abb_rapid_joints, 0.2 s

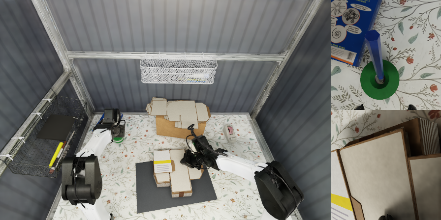R joints 34 104 62 -14 -18 51, 329 -10 78, 25 58 -78, -11 -78 -61, 0. L joints 5 102 77 -29 -6 2, 464 361 142, 58 15 -80, 11 -99 -10, 40. Camera -84 62 902, 69 3 -72, 4 -100 0
T_ROB_R: MoveAbsJ [33.7,103.8,62.3,-13.7,-18.5,51.4], vmax, fine, tool0;
T_ROB_R: g_MoveTo 0.0;
T_ROB_L: MoveAbsJ [4.7,102.3,77.1,-28.5,-5.9,1.8], vmax, fine, tool0;
T_ROB_L: g_MoveTo 39.6;

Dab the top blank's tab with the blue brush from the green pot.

T_ROB_R: MoveAbsJ [33.7,104.3,62.3,-15.1,-18.3,51.2], vmax, fine, tool0;
T_ROB_L: MoveAbsJ [5.2,102.2,79.0,-26.3,-5.8,2.2], vmax, fine, tool0;
T_ROB_L: g_MoveTo 40.0;
